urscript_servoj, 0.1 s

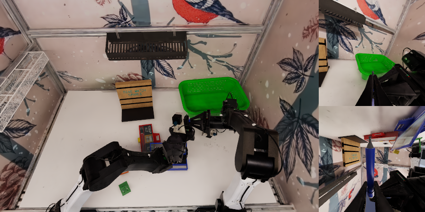R joints -10 102 66 -38 -74 104, 363 -204 170, 23 93 -28, -97 23 -2, 13. L joints -65 130 82 55 -44 -11, 358 -181 208, 94 -35 7, -35 -90 27, 4. Camera -116 -58 876, 63 0 -77, -2 -100 -1
servoj([-0.1704, 1.7887, 1.1508, -0.6627, -1.2844, 1.8199]) # right
rq_move(218) # right
servoj([-1.1363, 2.2750, 1.4302, 0.9598, -0.7749, -0.1926]) # left
rq_move(244) # left

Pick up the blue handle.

rq_move(255) # right
rq_move(201) # left
